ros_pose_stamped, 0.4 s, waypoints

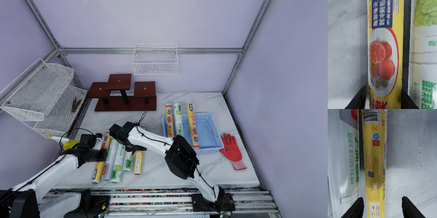R 259 68 77, 23 -11 -97, 1 -99 11, 52. L 236 293 22, 35 0 -94, -1 -100 0, 47. Camera -50 -61 793, 63 -1 -78, -2 -100 0
right_pose: {position: {x: 0.2590, y: 0.0679, z: 0.0768}, orientation: {x: 0.992, y: 0.009, z: 0.114, w: 0.055}}
right_gripper: {position: 0.0523}
left_pose: {position: {x: 0.2362, y: 0.2934, z: 0.0219}, orientation: {x: 0.984, y: -0.004, z: 0.178, w: 0.002}}
left_gripper: {position: 0.0467}

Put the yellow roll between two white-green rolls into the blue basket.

right_pose: {position: {x: 0.2714, y: 0.0780, z: 0.0490}, orientation: {x: 0.993, y: 0.003, z: 0.117, w: 0.009}}
right_gripper: {position: 0.0534}
left_pose: {position: {x: 0.2361, y: 0.2934, z: 0.0218}, orientation: {x: 0.984, y: -0.004, z: 0.178, w: 0.002}}
left_gripper: {position: 0.0462}
